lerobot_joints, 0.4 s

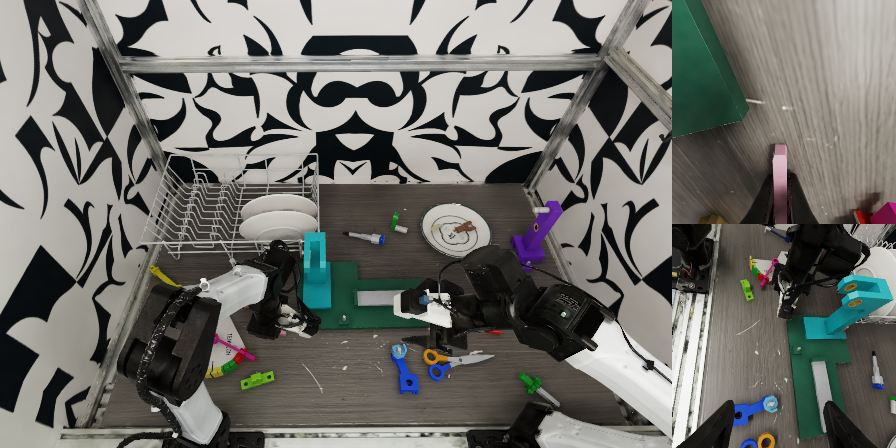R joints 44 58 64 -52 -21 -39, 163 -66 264, 23 70 -68, 97 -8 24, 64. L joints -19 97 53 -45 -1 84, 254 211 14, 1 1 -100, -97 25 0, 7. Camera -125 73 887, 63 -2 -78, -1 -100 1
{"right_j1.pos": 43.8, "right_j2.pos": 58.4, "right_j3.pos": 63.9, "right_j4.pos": -51.5, "right_j5.pos": -20.9, "right_j6.pos": -39.1, "right_grip.pos": 71, "left_j1.pos": -19.2, "left_j2.pos": 96.6, "left_j3.pos": 53.2, "left_j4.pos": -44.5, "left_j5.pos": -1.1, "left_j6.pos": 84.2, "left_grip.pos": 8}

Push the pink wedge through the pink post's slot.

{"right_j1.pos": 43.8, "right_j2.pos": 58.4, "right_j3.pos": 63.9, "right_j4.pos": -51.5, "right_j5.pos": -20.9, "right_j6.pos": -39.1, "right_grip.pos": 71, "left_j1.pos": -18.2, "left_j2.pos": 92.8, "left_j3.pos": 57.6, "left_j4.pos": -56.1, "left_j5.pos": -0.7, "left_j6.pos": 82.9, "left_grip.pos": 0}
